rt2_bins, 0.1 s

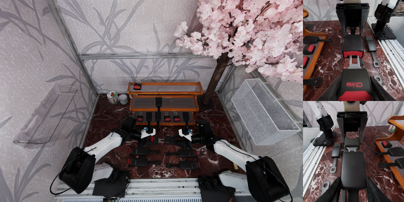R 195 -68 144, 0 94 -34, 100 -1 -2, 46. L 192 64 144, -1 -90 -45, -100 1 1, 50. Camera -125 51 905, 63 5 -77, 6 -100 -1

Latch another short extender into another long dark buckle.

0 128 128 128 128 129 128 255 128 125 129 124 126 126 233
